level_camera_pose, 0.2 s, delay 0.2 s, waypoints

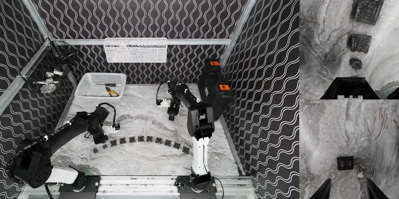R 151 808 542, -4 100 5, 27 -4 96, 56. L -272 795 345, 3 100 5, 43 3 -90, 37. Camera 879, 0 78 63, 100 0 0
R538702386496600505527496596056 L432699336503600505543503410037

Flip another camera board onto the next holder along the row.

R539706384501600498526501596057 L430703332497600499540500409032
